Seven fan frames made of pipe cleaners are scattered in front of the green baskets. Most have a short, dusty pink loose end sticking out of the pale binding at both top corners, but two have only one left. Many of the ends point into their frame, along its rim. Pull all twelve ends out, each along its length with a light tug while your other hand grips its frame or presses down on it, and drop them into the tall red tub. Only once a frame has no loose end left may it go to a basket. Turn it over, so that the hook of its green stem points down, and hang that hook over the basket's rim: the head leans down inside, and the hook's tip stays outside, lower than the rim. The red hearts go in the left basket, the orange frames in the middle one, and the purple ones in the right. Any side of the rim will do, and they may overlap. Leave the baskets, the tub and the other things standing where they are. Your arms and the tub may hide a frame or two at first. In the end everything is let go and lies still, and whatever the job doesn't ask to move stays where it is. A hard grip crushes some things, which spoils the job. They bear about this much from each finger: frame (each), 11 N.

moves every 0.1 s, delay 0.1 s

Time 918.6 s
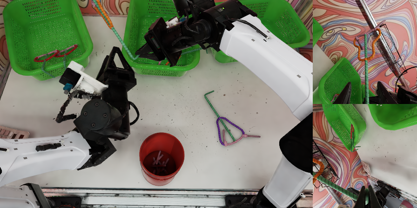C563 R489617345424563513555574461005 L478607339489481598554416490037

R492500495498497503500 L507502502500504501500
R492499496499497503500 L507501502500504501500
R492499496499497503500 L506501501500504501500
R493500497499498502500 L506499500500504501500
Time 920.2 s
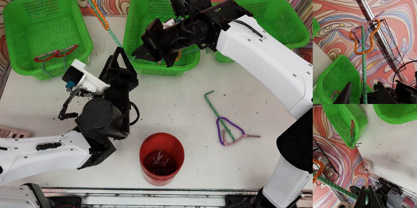C563 R487616344422562509554574460005 L480607339494482598554417488037

hold
L500500507501500499500
L500499514502501497500
L501498518502501496500
L504500519501502497500
L506502513501503498500
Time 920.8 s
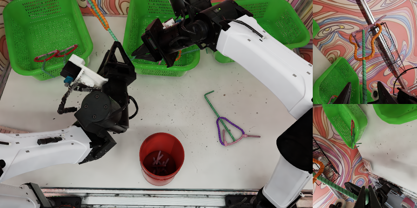C563 R487616344422562509554574460005 L478606343492480598552415487037

L506504511
L505505511
L505505510
L505504511
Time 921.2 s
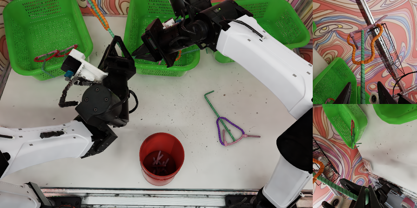C563 R487616344422562509554574460005 L478605346492479597550414485037

L505506510498502502500
L505507509498501502500
L505507509498501502500
L505507509498501502500
